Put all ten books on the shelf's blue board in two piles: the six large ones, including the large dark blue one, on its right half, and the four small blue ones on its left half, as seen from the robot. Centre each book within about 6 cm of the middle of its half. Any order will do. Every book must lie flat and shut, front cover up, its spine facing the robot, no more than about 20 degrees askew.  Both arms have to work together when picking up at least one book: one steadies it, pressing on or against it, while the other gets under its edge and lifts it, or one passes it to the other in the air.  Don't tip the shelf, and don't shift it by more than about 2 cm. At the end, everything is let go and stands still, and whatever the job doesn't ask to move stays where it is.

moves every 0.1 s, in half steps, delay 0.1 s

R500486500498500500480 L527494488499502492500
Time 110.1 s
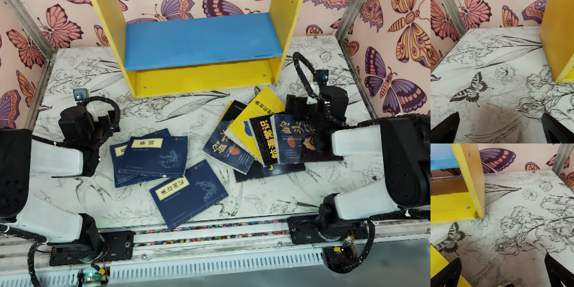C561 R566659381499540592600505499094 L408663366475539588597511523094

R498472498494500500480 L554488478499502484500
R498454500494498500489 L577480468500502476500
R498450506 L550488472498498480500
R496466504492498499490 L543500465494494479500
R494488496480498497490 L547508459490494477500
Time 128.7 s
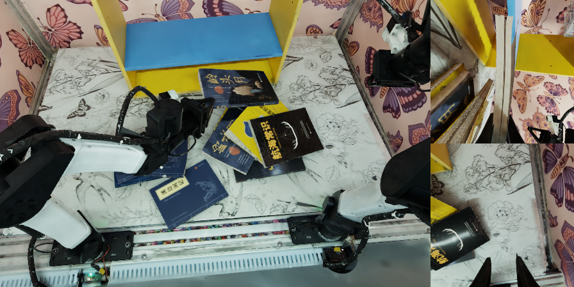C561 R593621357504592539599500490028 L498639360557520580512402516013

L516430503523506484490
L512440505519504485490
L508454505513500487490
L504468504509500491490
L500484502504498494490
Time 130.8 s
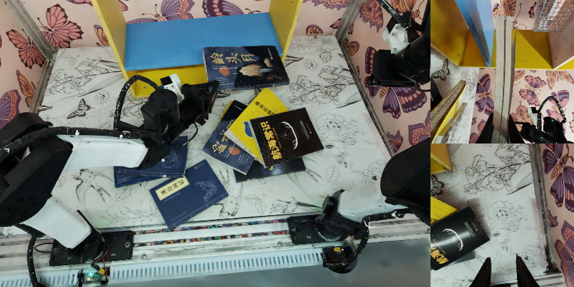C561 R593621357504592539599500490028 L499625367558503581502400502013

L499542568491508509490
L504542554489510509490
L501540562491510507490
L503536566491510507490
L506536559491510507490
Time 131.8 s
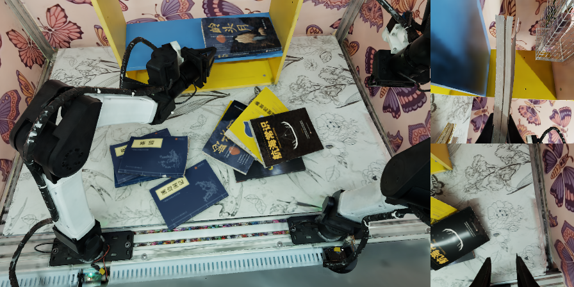C561 R593621357504592539599500490028 L499626394560504580502400503013

L509542563491506507490
L504554556485506513490
L503566546481506517490
L503566536481506517490
L502574520481506517514
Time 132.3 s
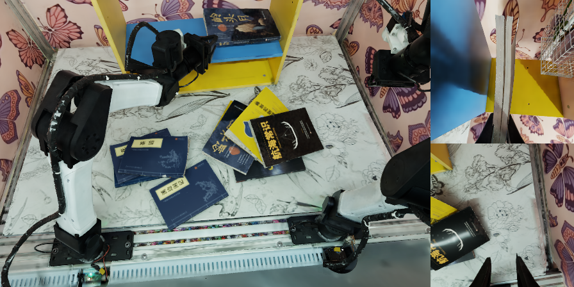C561 R593621357504592539599500490028 L499626407560508580505400506013

L503582508483506515513
L504574502485506513511
L500572500483506515516
L498564496479506516516
L498560498474504520514
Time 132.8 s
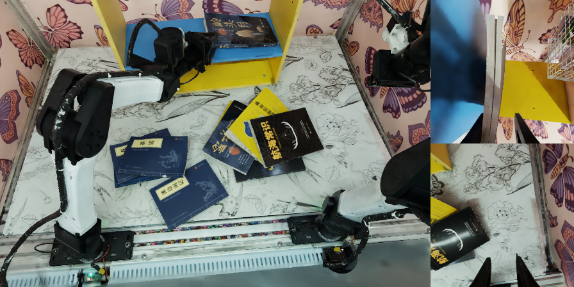C561 R593621357504592539599500490028 L500628408560511579507401509041

L500554500470504524506
L494552494461504533500
L489554485451504538500
L486562479455504535500
L480564468457504535500
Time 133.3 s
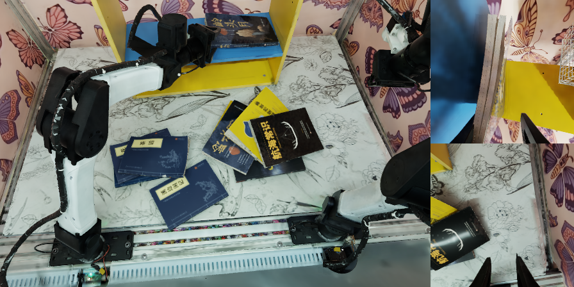C561 R593621357504592539599500490028 L501627410559528576518404521047

L475568464457502535500
L478562468462502529500
L480550472472502522500
L484550475477502516500
L486548477481502515500
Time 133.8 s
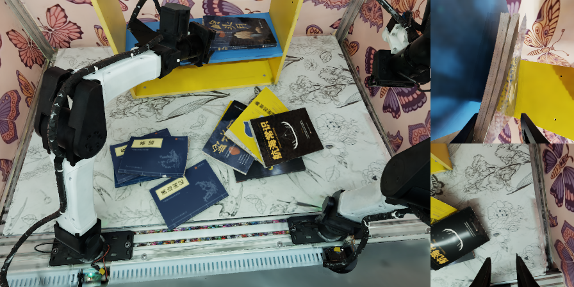C561 R593621357504592539599500490028 L500631408556542571527409533047

L485540481485502513500
L487536483487502511500
L489530485487502509500
L491526487489502507500
L493518491494500506500
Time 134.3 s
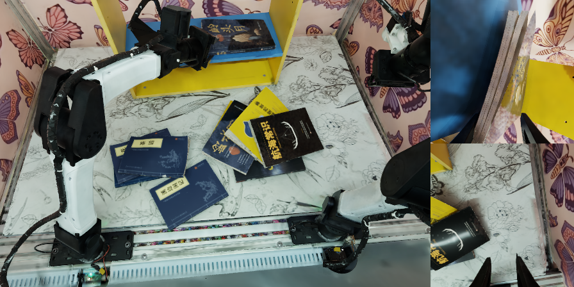C561 R593621357504592539599500490028 L499634406555548569531412537047

L494510496
L496506498
L496506500
L498506500
L498508500
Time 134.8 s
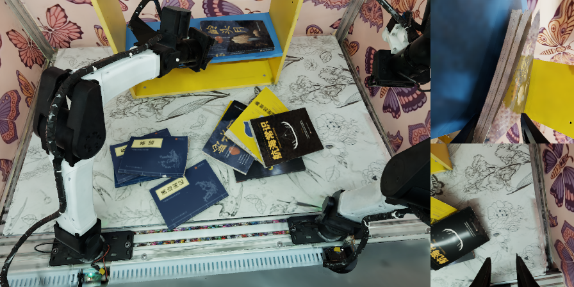C561 R593621357504592539599500490028 L498635406554550568532413538047

L500506500
L500504500
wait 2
L482502477502500496500
L465500453504500494500
L451498434507500492500
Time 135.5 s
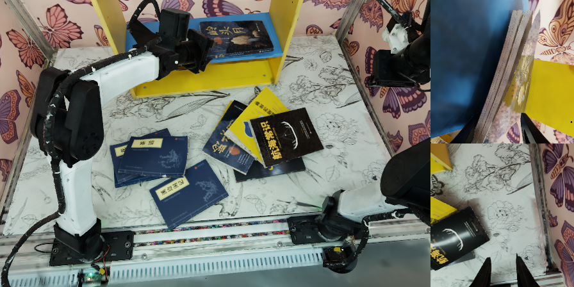C561 R593621357504592539599500490028 L497635403554549569532413537047

L461496429507500492500
L477486428509502491500
L493472433513504491500
L515470433513502491500
L531478432513500491500
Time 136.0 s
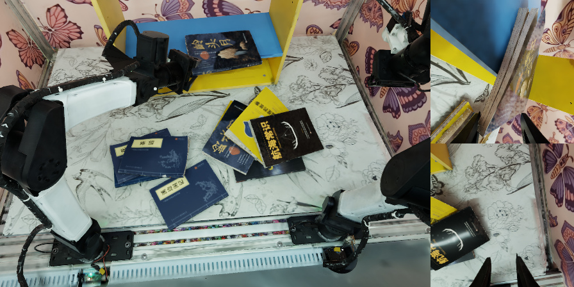C561 R593621357504592539599500490028 L486636386553548570530412537047

L545488431509500493500
L553498436509496493510
L554500444509492493510
L556504444509488493505
L539508467504488494500
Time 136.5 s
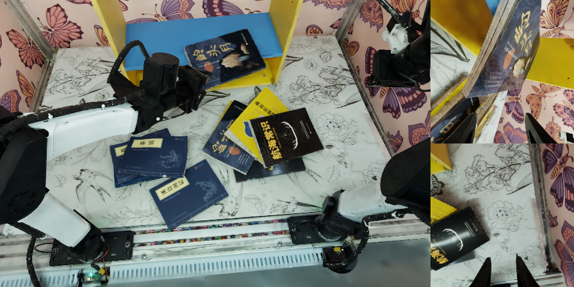C561 R593621357504592539599500490028 L495635371555543571529410532056

L534514468504486494507
L541516463504486494507
L548522449504486496500
L541516461502490496500
L535514464504488496507
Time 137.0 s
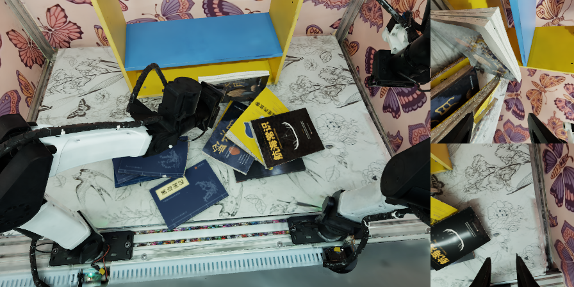C561 R593621357504592539599500490028 L505638360553540575528408529063

L537520463504486496507
L546528447504484498500
L539528459500488498500
L537536463500486500507
L537546463500484502507
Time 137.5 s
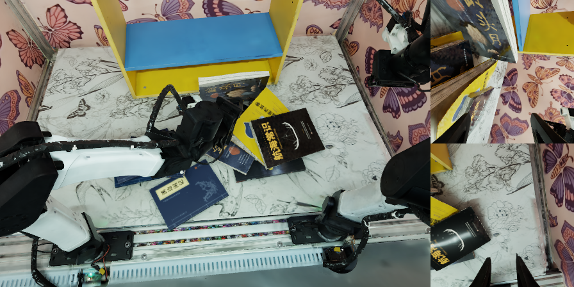C561 R593621357504592539599500490028 L514636349552534578524406526071

L546552449500484502500
L539544459500488502500
L537536463500486500507
L541530461502484500507
L552534450504484500500
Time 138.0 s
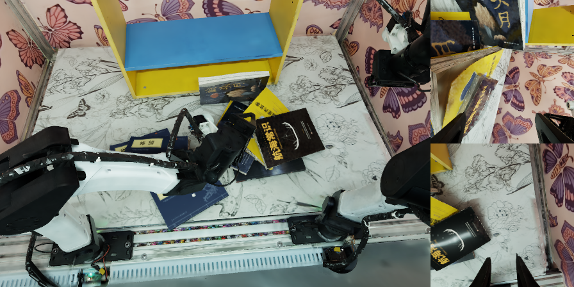C561 R593621357504592539599500490028 L521641340548533581523406525081

L545528461502488500500
L541528463502486500507
L541528461504484498507
L552536448504484500500
L541538455502490502500
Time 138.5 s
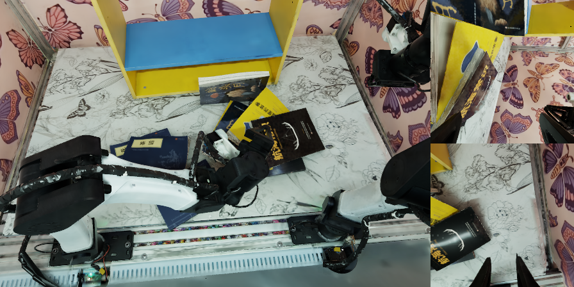C561 R593621357504592539599500490028 L532643328545529585519405523089

L533544466502488504505
L526548476502488504505
L530554474502488506500
L526552474502492506500
L517550483502492506500
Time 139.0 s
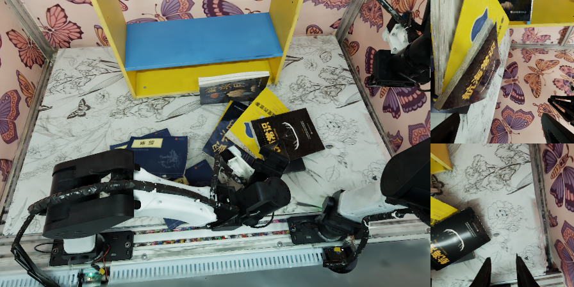C561 R593621357504592539599500490028 L538648322542527586517404522093

L508550497502492506500
L508552501500494506500
L508552501500496506500
L508548499500496506500
L510548499500498506500
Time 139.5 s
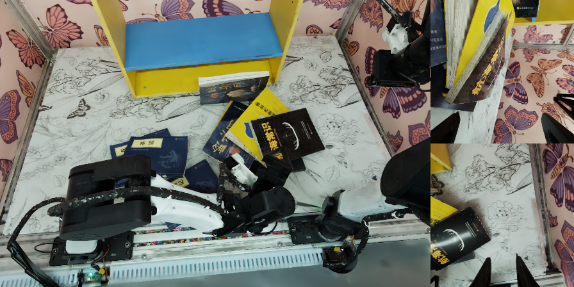C561 R593621357504592539599500490028 L539651321541527587517404522093

L508548499500498506500
L508548499500498506500
L508542499500498506500
L506538496499498508500
L504536496499498508500
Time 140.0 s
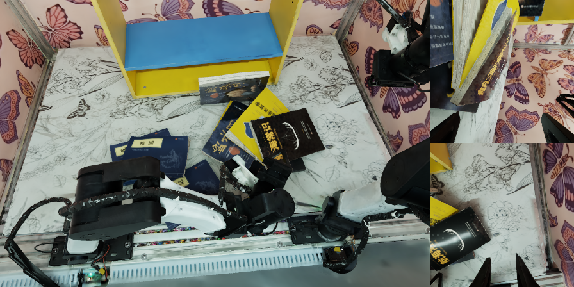C561 R593621357504592539599500490028 L540654321541527587516404522093

L504534496499498508500
L504534498499498508500
L504534496499498508500
L502530498500498506500
L500518498
L498506500
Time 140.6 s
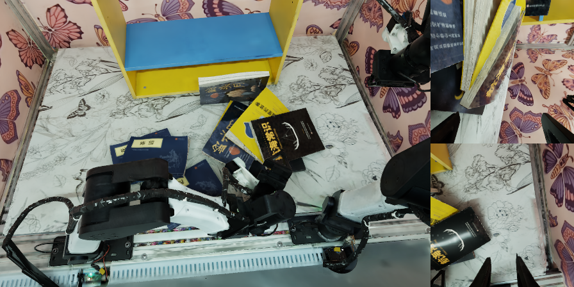C561 R593621357504592539599500490028 L540658322539528588519404522093

hold
hold
hold
L494468494509510511493
L489434487521518520493
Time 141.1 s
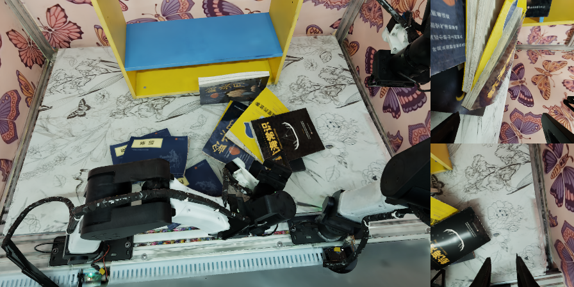C561 R593621357504592539599500490028 L540658322539527588519404522092

L472418498528526526492
L461410509532532526495
L452428528534536525495
L446448546536538527500
L465464536529532520500
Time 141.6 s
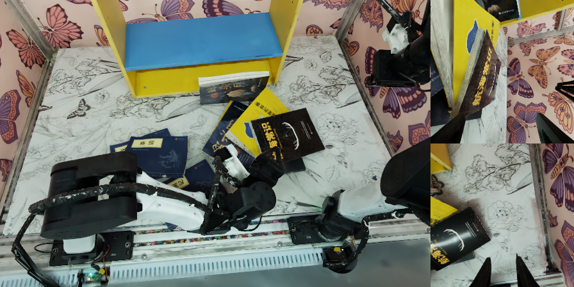C561 R593621357504592539599500490028 L532648324546522586536407504081

L472460530529534518500
L472450528531540516500
L477456516525534512500
L468452528529534512494
L466452526533540515494
